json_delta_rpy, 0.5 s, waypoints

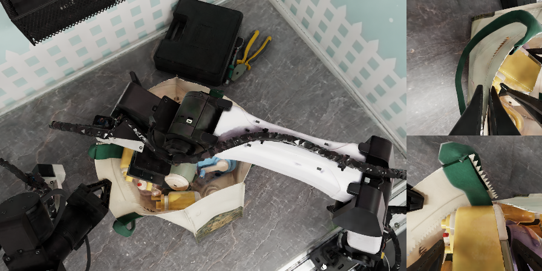R 387 -1 188, 28 36 -89, 74 -68 -4, 81. L 370 94 186, 47 -63 -62, -1 -71 71, 5. Camera 160 1 820, 29 -18 -94, -53 -85 0

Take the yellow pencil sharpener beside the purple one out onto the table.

{"right": {"position": {"x": 0.6, "y": -1.3, "z": -10.3}, "rotation": {"roll": -0.9, "pitch": 0.7, "yaw": 0.0}, "grip": 0.58}, "left": {"rotation": {"roll": 0.0, "pitch": 0.0, "yaw": -0.1}, "grip": 0.00}}
